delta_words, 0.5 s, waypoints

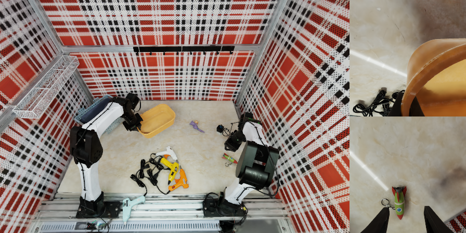R 309 782 430, -16 98 13, 64 0 77, 48. L -221 746 521, 17 98 7, 80 -18 57, 5. Camera 881, 0 77 64, 100 0 0

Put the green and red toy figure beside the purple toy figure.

R right 8 up 2 near 33 tipnear 1 ccw 4 open 1 L tipaway 0 close 5
